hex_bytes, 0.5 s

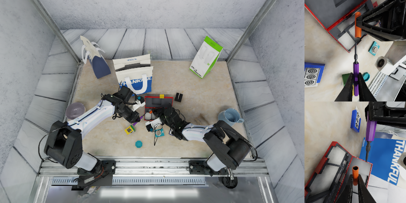R 9 787 309, -62 49 62, -34 -87 35, 11. L -85 768 246, 48 87 -11, 65 -44 -61, 10. Camera 850, 0 90 43, 100 0 0

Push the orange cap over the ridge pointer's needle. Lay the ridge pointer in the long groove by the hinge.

7FF8058088087F6802FFF7FD7FC80E7FB7F57FFFFF
